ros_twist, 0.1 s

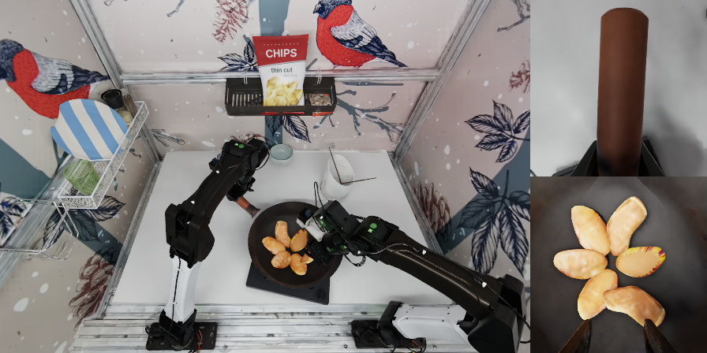R 203 -90 165, 29 35 -89, 70 -71 -6, 45. L 391 162 182, 19 29 -94, 80 -60 -2, 31. Camera -119 51 884, 64 0 -77, -1 -100 -1

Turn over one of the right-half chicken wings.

right_twist: {linear: {x: 0.000, y: 0.000, z: 0.000}, angular: {x: 0.01, y: 0.03, z: -0.03}}
right_gripper: {position: 0.045}
left_twist: {linear: {x: 0.000, y: 0.000, z: 0.000}, angular: {x: 0.00, y: 0.00, z: 0.00}}
left_gripper: {position: 0.025}
